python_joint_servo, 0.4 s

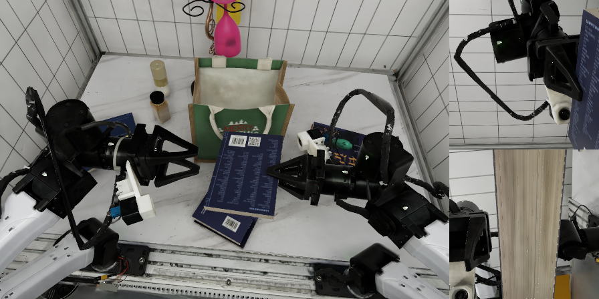R joints 32 38 29 -4 -51 83, 135 -67 251, 11 98 -15, -7 -14 -99, 14. L joints -27 34 36 -2 63 88, 104 81 328, -1 -100 -1, -2 1 -100, 50. Camera -137 5 742, 54 5 -84, 9 -100 1
right.servo_j([0.559, 0.666, 0.502, -0.067, -0.882, 1.445])
right.gripper.move(0.014)
left.servo_j([-0.468, 0.598, 0.628, -0.029, 1.108, 1.540])
left.gripper.move(0.050)

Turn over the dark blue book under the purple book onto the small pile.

right.servo_j([0.611, 0.609, 0.652, -0.045, -0.959, 1.572])
right.gripper.move(0.000)
left.servo_j([-0.466, 0.589, 0.631, -0.029, 1.101, 1.549])
